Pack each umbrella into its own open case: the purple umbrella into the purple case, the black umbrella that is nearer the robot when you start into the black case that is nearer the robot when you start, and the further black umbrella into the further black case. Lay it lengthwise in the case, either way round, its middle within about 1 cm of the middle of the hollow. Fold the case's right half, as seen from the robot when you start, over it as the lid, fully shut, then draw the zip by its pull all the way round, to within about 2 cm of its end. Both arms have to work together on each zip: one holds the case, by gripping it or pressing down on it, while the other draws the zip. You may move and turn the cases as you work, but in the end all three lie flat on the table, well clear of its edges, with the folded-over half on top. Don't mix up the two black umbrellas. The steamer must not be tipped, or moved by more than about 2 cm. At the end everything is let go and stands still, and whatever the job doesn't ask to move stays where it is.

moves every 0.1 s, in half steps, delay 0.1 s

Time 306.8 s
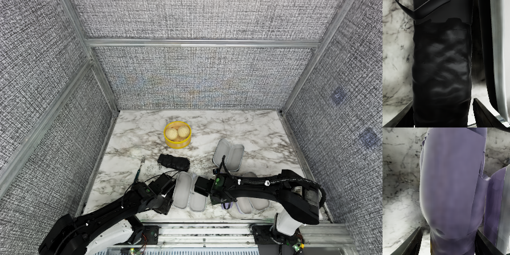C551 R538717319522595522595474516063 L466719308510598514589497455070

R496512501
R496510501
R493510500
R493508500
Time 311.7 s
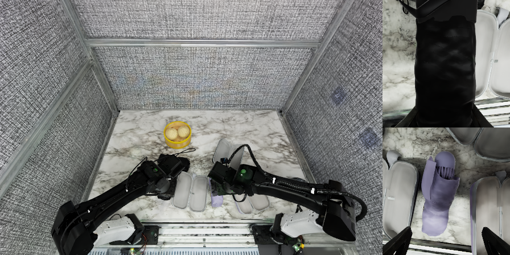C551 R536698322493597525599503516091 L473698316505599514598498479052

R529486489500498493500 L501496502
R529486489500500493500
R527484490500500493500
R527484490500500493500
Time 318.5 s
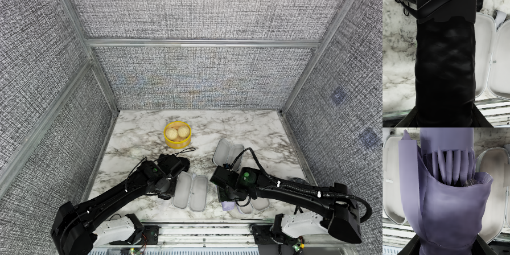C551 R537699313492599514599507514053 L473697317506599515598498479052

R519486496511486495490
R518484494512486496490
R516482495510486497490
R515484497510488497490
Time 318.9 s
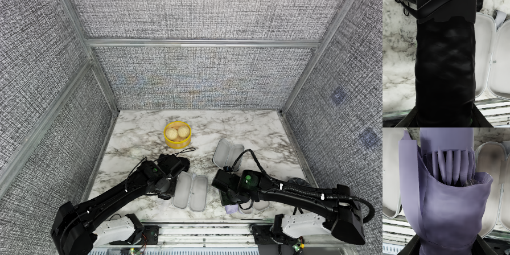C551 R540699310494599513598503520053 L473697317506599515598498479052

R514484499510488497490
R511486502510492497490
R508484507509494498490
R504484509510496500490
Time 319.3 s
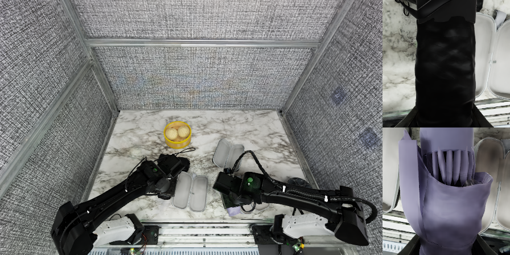C551 R541699308495599513597502524053 L473697317506599515598498479052

R503484510510496500490
R503484510508496501490
R503484510508498501490
R502486509508498501490
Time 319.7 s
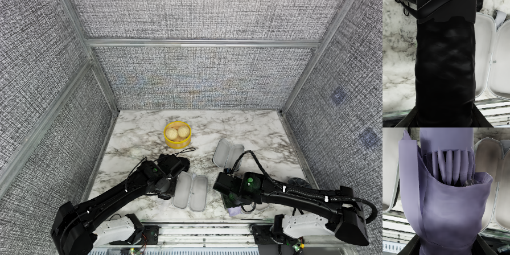C551 R542698308496599514597501525053 L473697317506599515598498479052

R499488508507498502490
R496492505
R495494504
R497496502
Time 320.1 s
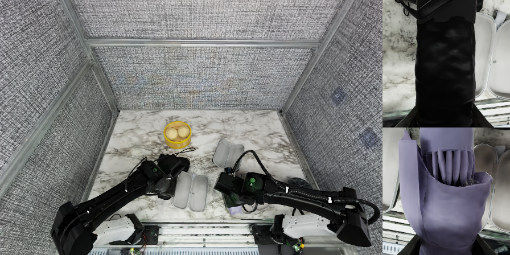C551 R542697309496598517596500526053 L473697317506599515598498479052

R496496501
R496496501
R496496501
R496496501
R496496501
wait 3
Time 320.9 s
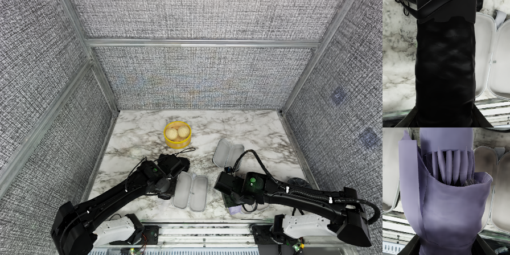C551 R542697309495598517596500527053 L473697317506599515598498479052

hold
R521502505500502503490 L522502496
R544504510498502504490 L544502492
R572508514498500507490 L572504490
R591520513494498505490 L583504491
R581524505491494502490 L576504499504492499490
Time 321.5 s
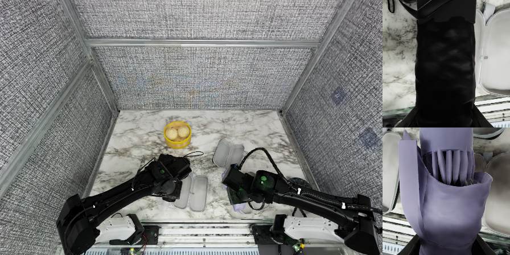C551 R548695313490597520597505524053 L480698314505599512597498475052

R566538499491490502490 L567516503506490498490
R555552497490488503490 L559528506509490498490
R531576492490490503490 L536552508507490500490
R507582492492490503490 L520564510507492500490
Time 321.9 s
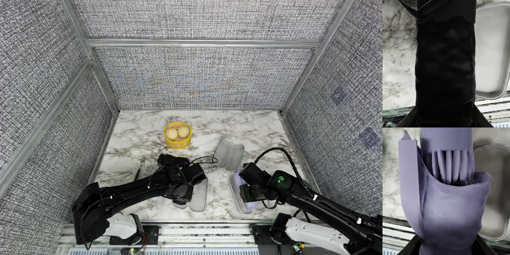C551 R562699314491598519597505522053 L491701312505599512597498475052

R485566493494488505490 L502558513507492500490
R476558498496492505490 L488558511506494501490
R473550500498494507490 L487552512506496501490
R475550496496496505490 L488544514506496501490
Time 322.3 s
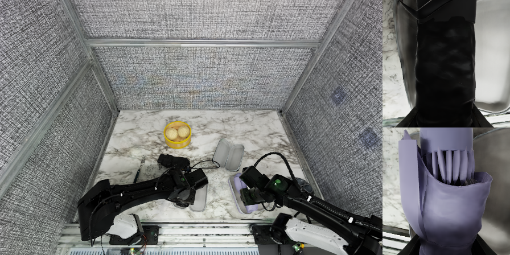C551 R562707314491598517597505525053 L492708312506599513597497477052

R481546494 L485540513506496501490
R481540494496502505490 L484536512506498501490
R482536493496502505490 L483534510
R484534492495504504490 L482528509
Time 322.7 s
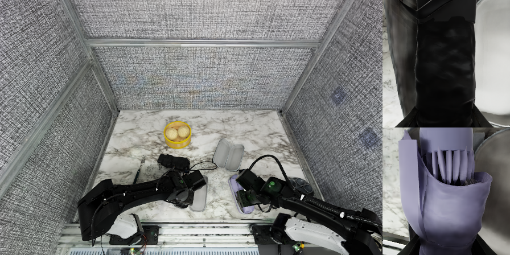C551 R560712314489598517596505528053 L491713312507599514598496478052

R487534492495504504490 L484526509
R488534491496504501490 L482526509
R490534490 L478528507504500505490
R493532490 L478524507502500506490
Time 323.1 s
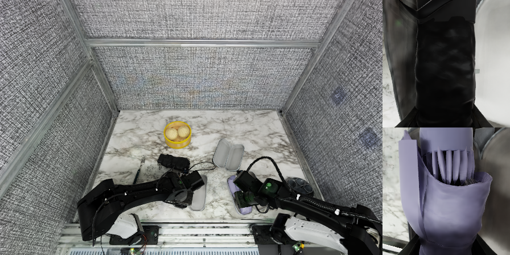C551 R557714313488598517596507528053 L490715313508599514598496478052

R498528494 L481520504502500506490
R502524496 L482516503502500506490
R504522495 L483516500502500506490
R505520494 L483516500502500506490
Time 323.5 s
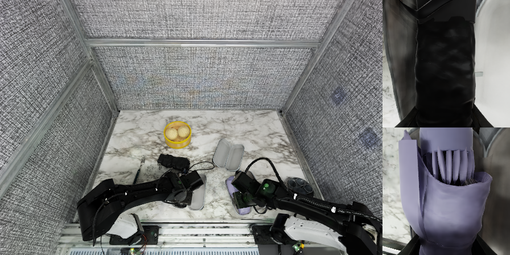C551 R556715313488598517596507527053 L490716314508599515597496478052

R507520492 L483516500502500506490
R507520492 L484514499
R507518492 L486510498
R505512494 L486508495
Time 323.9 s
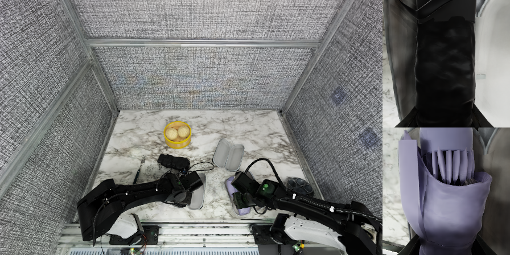C551 R556716313488598517596507527053 L489717314507598517597497478052

R504506495 L491506494
R504506495 L491506494
R504504495 L491506494
R504504495 L491506494
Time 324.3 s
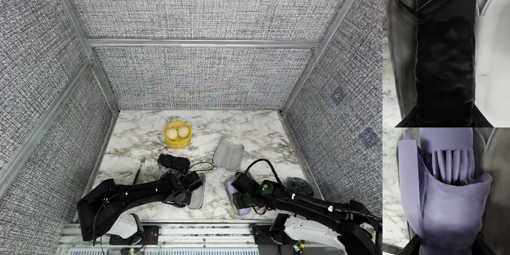C551 R556717313488598517596507526053 L489717315507598517598497478052

R504502495 L494504495
R502502496 L495504496
R502502496 L495504496
L495504496
L495504496
L495504496
L495504496
L495504496
L495504496
L495504496
L495504496
R499500498498500501514 L499502498497500502514
R496500501498500501507 L500500500497500502508
R498500501 L501500502498500501505
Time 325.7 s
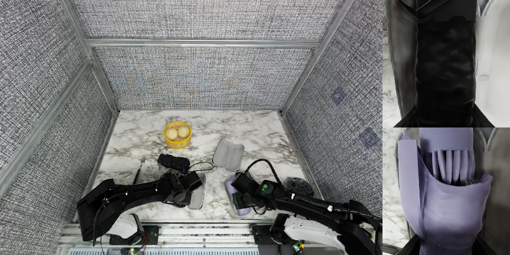C551 R556717313488598516596508526063 L488718315506598516598497479062

R500498503 L504498499
R497478502 L503478500
R497458502 L503458500
R492418506498500504500 L497418510498500511500
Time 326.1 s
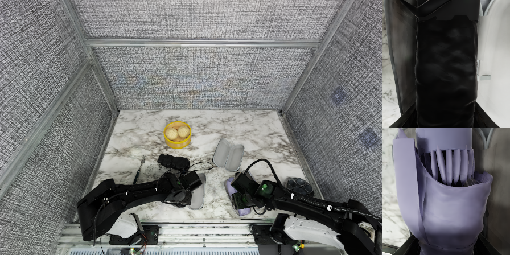C551 R556717312489598515596507526060 L488718314506599516598498479060

R485382513499500508500 L499380518500500517500
R483358520496498515500 L515358534505502521500
R489354518491498519500 L517360537506502528500
R523398515489496513500 L534410522503502525500
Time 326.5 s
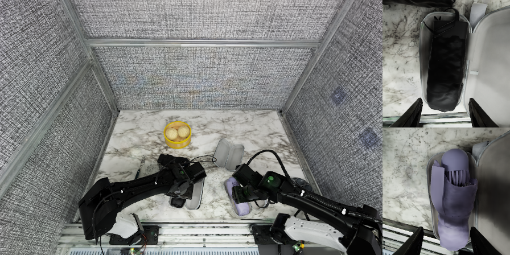C551 R553701315483597515596513525060 L489703317497599514598506479060

R547442510492494506500 L550450508502502516500
R560478503493490500500 L560476498505500506500
R537484500496488501500 L550478501506498498500
R528486504500486503532 L555474507508496491532
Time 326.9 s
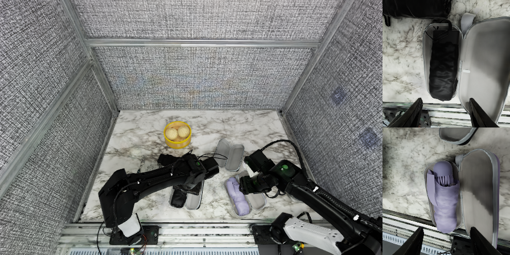C551 R560692319481598511597516520060 L494698318484598511596518477060

R524486509504488505532 L555472511510496490532
R526486515505490504518 L563476511511498487518
R523488515505490504500 L559478509509498488500
R518490511505490504500 L553478508509498488500
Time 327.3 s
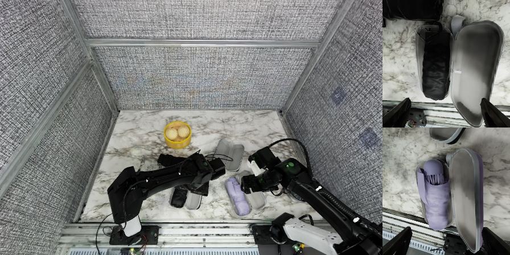C551 R565692320481598509596517522091 L498698318483598511596519478091

R514490509505492504500 L550476511511498487500
R513490508505492504500 L549476509511498487500
R513492508505492504500 L548476507511500487500
R516492508505494504500 L549476509509500488500
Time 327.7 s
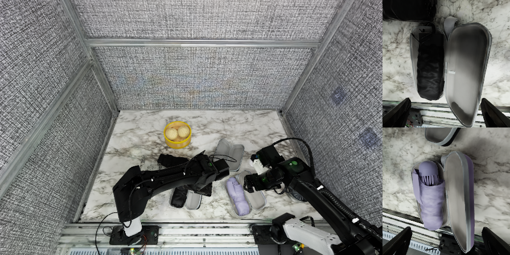C551 R568692321481598509596517523091 L502698318483598511596519478091

R510492507504494502500 L544476510509500488500
R505492504504494502500 L539476509509498488500
R500492500502494503500 L533474508509498488500
R498492501502496503500 L530474508509498488500
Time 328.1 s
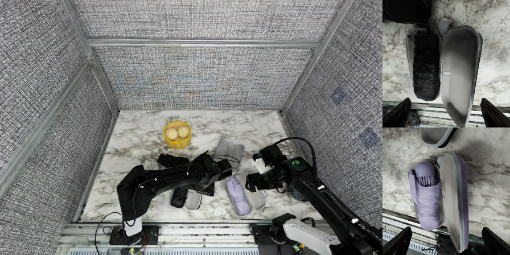C551 R570692322481598510596517524091 L504699318483598511596519478091

R500492503 L530474508509500488500
R500492503 L530476508509500488500
R500492503 L530476508509500488500
R498492504 L526480508509500488500
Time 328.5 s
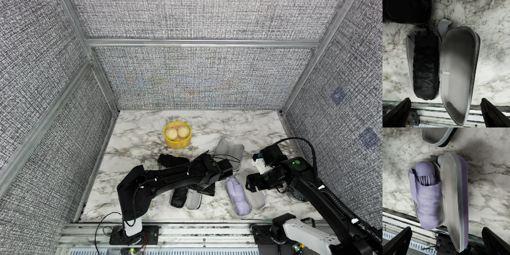C551 R570692321480598509595517525091 L505697319484598512596518478091

R498494504 L515488507507500492500
R498494504 L509494506504500495500
R498494504 L508494504
R498494504 L507494502
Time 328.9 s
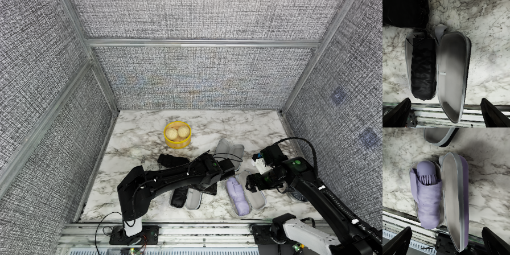C551 R570692321479597509595518526091 L507696319486598515596517479091

R500494503 L507496502
R500496503 L504496502
L503496500
hold
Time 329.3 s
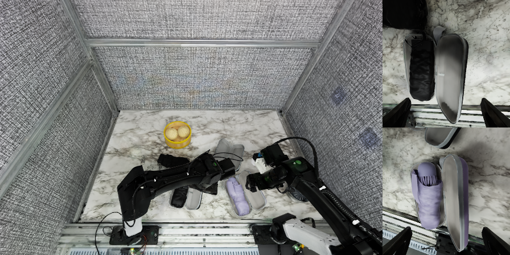C551 R570691322479597510595518526091 L508696320487598515596516479091

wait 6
R496526501500496500500 L496528498
R488552501500494500500 L490558497500504500500
R488558501500492500500 L488566497
R484570499500490500500 L486580495497508502500
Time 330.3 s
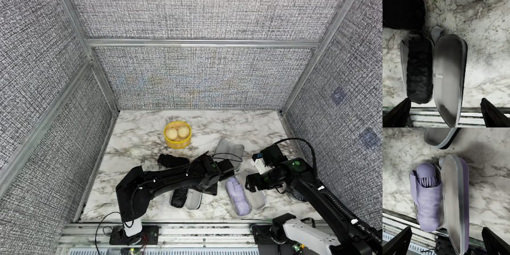C551 R570694322479597510595518527091 L507699319488598516597515479091

R481574504502488499500 L494584499499510498500
R481568504502490499500 L493576500500508500500
R482544503502494499500 L487550502
R482518506 L485524506
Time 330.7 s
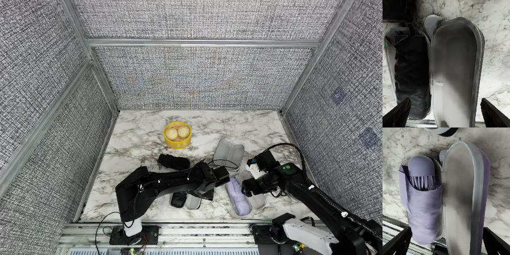C551 R568704321479597508593518531091 L505709318488598516596515476091

R469496498 L469498508
R459482488 L456476508
R447470485 L445462510
R440462482 L436462505496502508500
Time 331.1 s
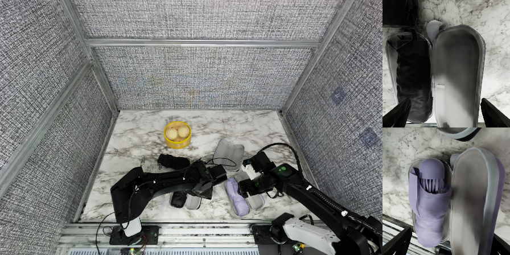C551 R562702320478597510592518535091 L504707320493598518596512475091

R436482480498508497500 L428470503494502512500
R432500478498510497500 L422476502492502513500
R435528479496512495500 L412484502492502513500
R435546486500512497500 L404492501491504514500
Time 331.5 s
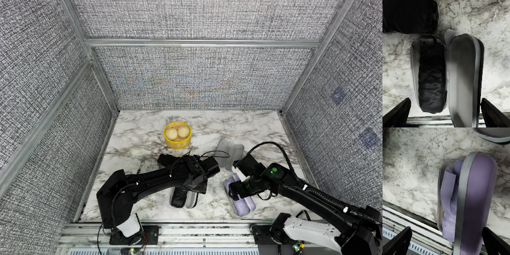C551 R549699315477597506591519537091 L496698323495598520597510476091

R453556497503514498500 L400516499491504514500
R471558504504512499500 L404536498489506515500
R489550508506512498500 L426544494489506515500
R496534508506508498500 L441558491487506517500
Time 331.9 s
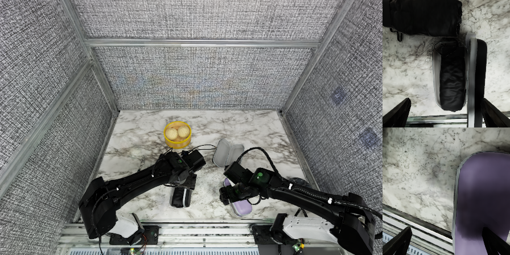C551 R542705313477597506592519534091 L484696326495598521597510477091

R498522507505504496500 L457560492488506514500
R504518505504502495500 L465554496493504510500
R507518502502502493500 L474544502495504506500
R508518501504502495500 L481534501495504504500
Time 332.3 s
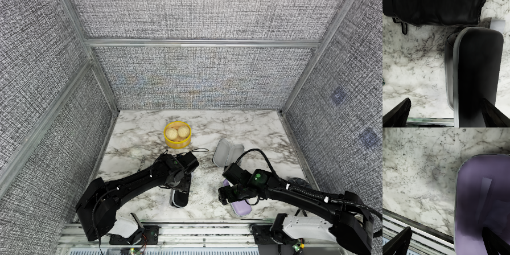C551 R541706314476597507592520533091 L478702324490598516596514475091

R508518501504502495500 L484532502
R507516500501502494500 L487532499
R507512500 L488534497
R507510500 L489534495
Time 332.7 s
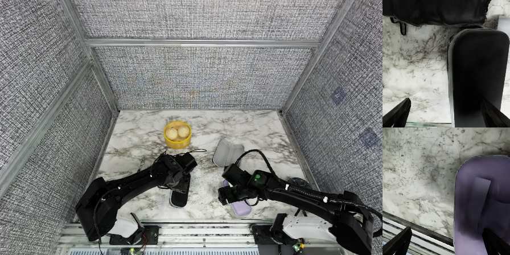C551 R541707314477597509593519532091 L477705325490598517595514474091

R507510500 L489534495
R507510500 L489530495
R507510500 L489526495
R507510500 L490522497
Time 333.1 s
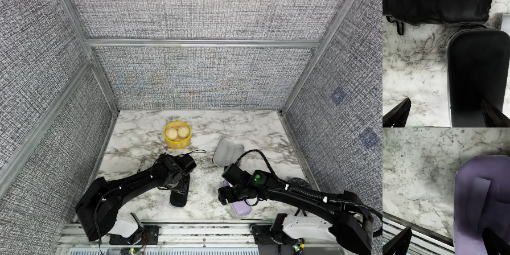C551 R541707314477597509593519532091 L477707325490598517595514474091

R506510498 L491520494
R507510500 L490520493495500504500
R507510500 L490520493495500504500
R507510500 L490518493495500504500
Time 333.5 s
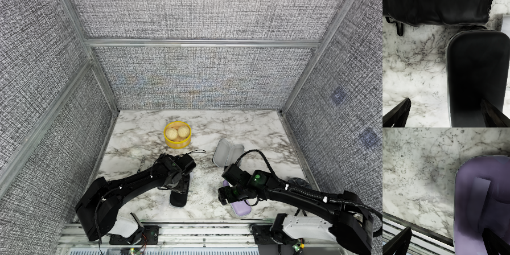C551 R541707314477597509593519532091 L476708325490598517595514474091

R506510498 L495512496
R506510498 L499508498
R507510500 L500506497
R507510500 L500504497
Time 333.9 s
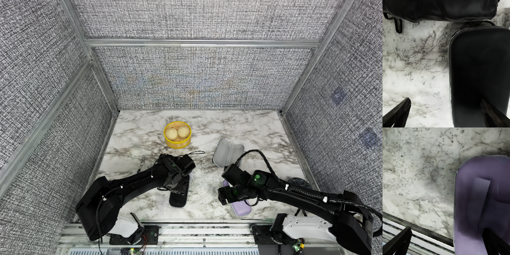C551 R541707314477597509593519532091 L475709325489598516595515473091

R506510498
R506510498
R506510498
R506478498 L487476499
R504448499 L473450500
R501396502 L455440506509518488500
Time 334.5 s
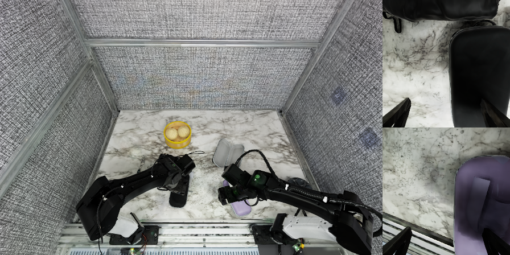C551 R541706314478597509593518532091 L475709325489598515595515474091

R495352504 L447434512519536476500
R485354516503506500500 L439452512528558464500
R483378525500512497500 L441474511530572463500
R467436554498528491500 L450486517533584461500
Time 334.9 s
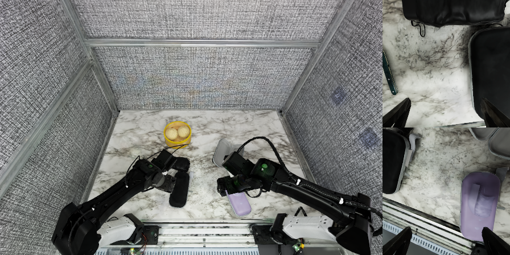C551 R536683319475596514593520531091 L460702325505597524593504463091

R449474582500540490500 L465482523538592457500
R434492606505550494500 L473476527546600454500
R423490618512556499500 L480472527550606453500
R419480629517558503500 L483468525555608450500
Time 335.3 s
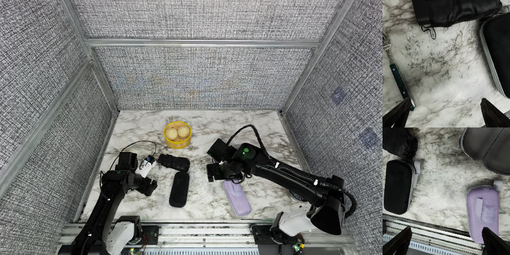C551 R527683330484598515598514515091 L448703327528591529581493442091

R415476634521560505500 L481464521560608446500
R416478636520560503500 L481454524559598449500
R421482632518560501500 L478448524563586454500
R438484612514554499500 L493448518554564465500
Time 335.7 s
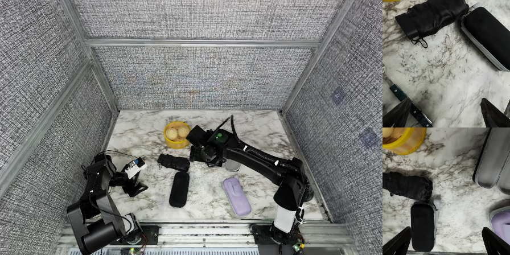C551 R510683351489595528598515489091 L441705330558578522551486415091

R459488592510548497500 L509454506542542476500
R493488552505534496500 L525458497529524486500
R515488521501522494500 L522462499519512489500
R530490500497514492500 L517468503510506490500
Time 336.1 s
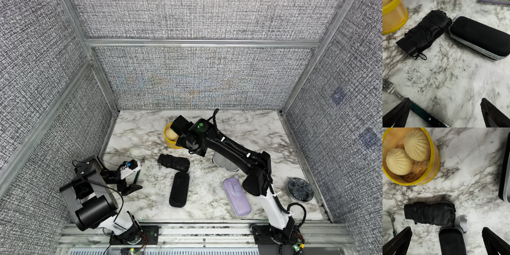C551 R499683365493593535594518471091 L438703332570568521531498405091

R523486501499508496500 L514470502507502490500
R516488505 L511474505504500492500
R514492505 L507482502
R512492506 L504490502
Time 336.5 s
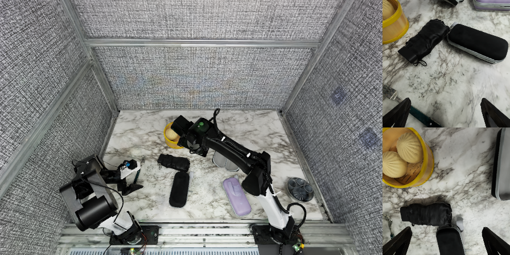C551 R502682365497594534593516467091 L440700332573565523529500404091

R506492505 L501496502
R502494503
hold
hold
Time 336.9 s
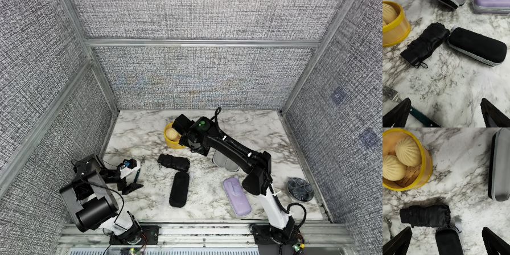C551 R503681366497594535593515466091 L440699332573564523530501404091

hold
hold
hold
hold
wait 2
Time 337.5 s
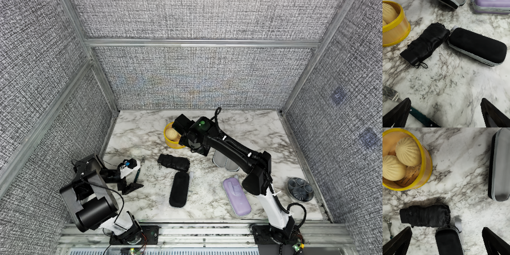C551 R503681366497594535593515466091 L441699332573564523530500405091

R490506500502486499500
R482510499503472498500
R470520497505448496500
R460516497506432498500
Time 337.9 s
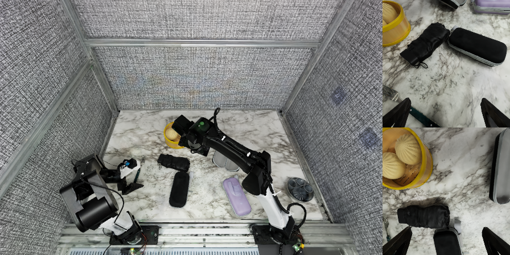C551 R503684366498594534595513471091 L441699332573564523530500405091

R450504497510420503500
R439490498510414507500
R435486496512410509500
R434490494512408509500
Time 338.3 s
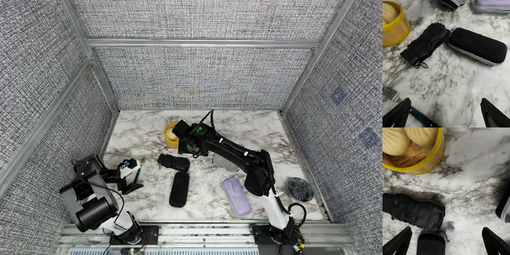C551 R499691366492594532600507504091 L440699332573564523530500405091

R437496492510408507500
R436496490510406507500
R433492490510406507500
R435500489509406506500
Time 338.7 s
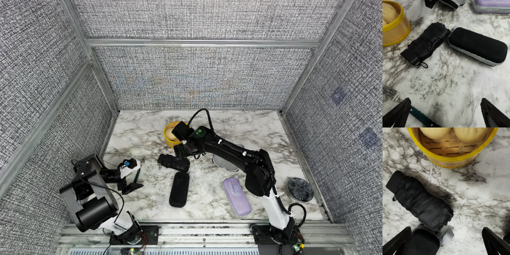C551 R492694365480594529590505544091 L440699332573564523530500405091

R437510489508406504500
R437522492507406502500
R435526493506408501500
R437526492506408501500
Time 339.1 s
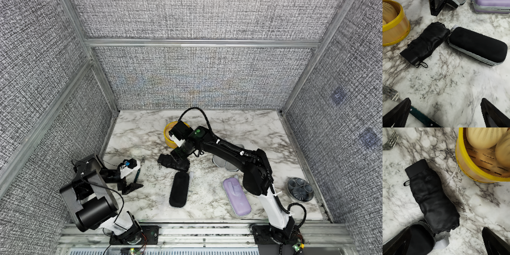C551 R486696365472593522564501577091 L440699332573564523530500405091

R446520487504416502500
R458518484501426502500
R474510482498448504500
R483504483496466505500
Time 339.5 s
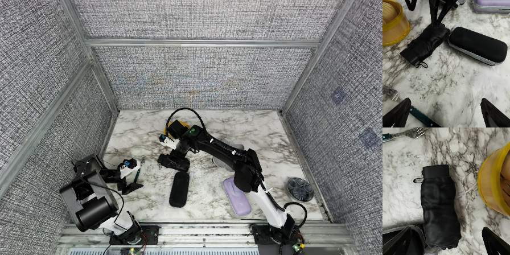C551 R479700365467593515533497594091 L440699332573564523530500405091

R490500483494480505500
R488500487494486505500
R489498488495490506500
R487500489495492506500
